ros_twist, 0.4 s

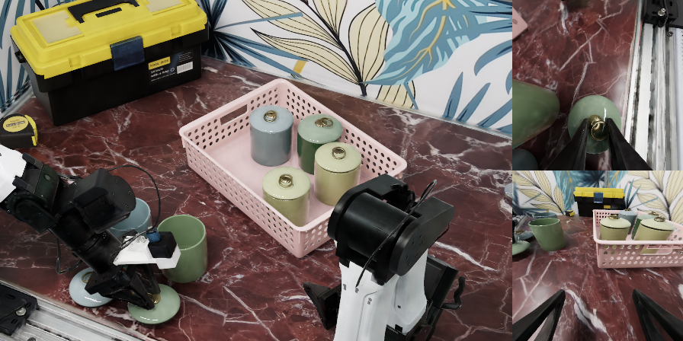R 248 -203 47, 47 84 -26, 88 -48 4, 89. L 93 38 45, 12 -60 -79, -98 -21 1, 27. Camera -595 -475 1060, 67 32 -67, 42 -91 -1

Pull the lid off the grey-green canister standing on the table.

right_twist: {linear: {x: -0.001, y: 0.000, z: 0.000}, angular: {x: 0.01, y: 0.01, z: 0.00}}
right_gripper: {position: 0.089}
left_twist: {linear: {x: -0.002, y: 0.000, z: 0.011}, angular: {x: 0.00, y: 0.01, z: -0.02}}
left_gripper: {position: 0.050}
